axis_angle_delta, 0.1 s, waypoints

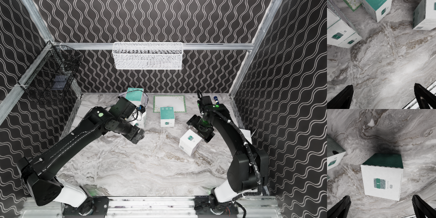R 313 -232 160, 18 13 -97, -68 -70 -22, 92. L 272 79 243, 34 -28 -90, -64 -77 0, 92. Camera -123 -47 895, 63 -1 -78, -1 -100 1

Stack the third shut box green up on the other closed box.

right position: -1.2 0.3 -1.3; rotation: -0.05 0.99 0.13 3.1
left position: -0.3 0.5 -0.9; rotation: 0.56 0.82 0.15 2.1; gripper: 9.2
